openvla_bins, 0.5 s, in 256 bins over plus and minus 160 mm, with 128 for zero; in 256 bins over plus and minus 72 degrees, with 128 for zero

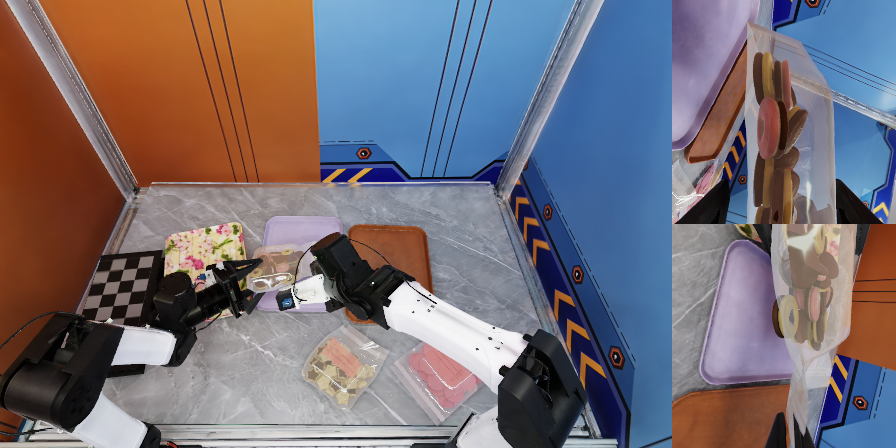R -32 108 817, -38 -1 92, -27 -96 -12, 5. L -168 114 866, 79 -40 47, -14 -86 -49, 66. Camera 881, -1 -64 -77

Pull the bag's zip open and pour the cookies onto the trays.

128 128 128 128 128 128 0 128 128 128 128 128 128 179
